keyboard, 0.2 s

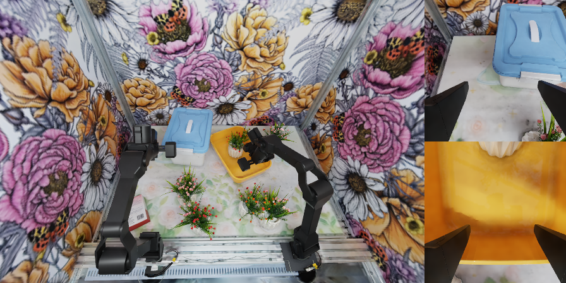R 229 794 526, -8 98 19, 90 -1 43, 80. L -224 605 486, -2 66 75, 100 0 2, 86. Camera 882, 2 76 65, 100 -2 0

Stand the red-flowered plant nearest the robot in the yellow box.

R> d2 f28 s5
